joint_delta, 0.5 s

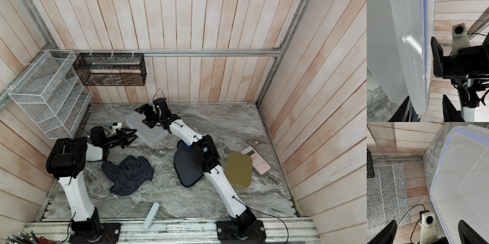R joints 35 152 136 -7 -27 79, 541 165 129, 41 84 -36, -17 -32 -93, 77. L joints 5 120 50 54 63 -79, 448 191 90, 50 -85 -13, 11 -9 99, 41. Camera -122 -64 890, 63 -1 -78, -1 -100 0

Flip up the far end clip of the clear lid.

R497501493490506491501 L580492533449575536532
